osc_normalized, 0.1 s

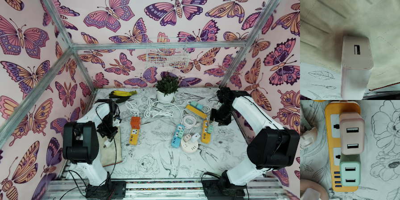R 311 -320 136, -1 0 -100, -38 -93 0, 48. L 246 333 85, -35 21 -91, -48 -88 -1, 54. Camera -50 70 802, 64 0 -77, -1 -100 -1

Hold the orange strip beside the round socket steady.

[0.000, 0.000, 0.000, 0.000, 0.000, 0.000, -0.05, -0.002, -0.047, 0.046, -0.008, -0.026, -0.039, -0.18]
